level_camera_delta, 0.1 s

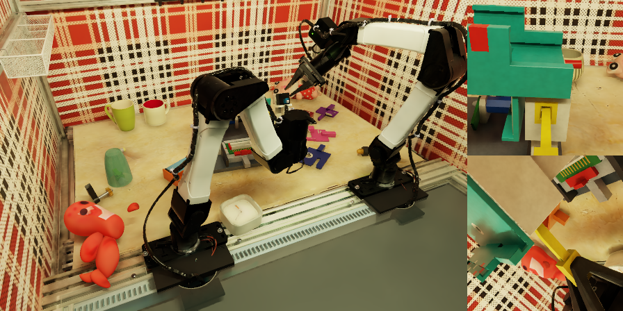R 173 394 904, -74 65 -14, 62 60 -50, 17. L 114 465 852, -24 1 97, 97 -3 24, 11. Camera 640, 0 58 82, 100 0 0

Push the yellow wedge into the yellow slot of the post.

R500500500500500500499 L497500511500500500489
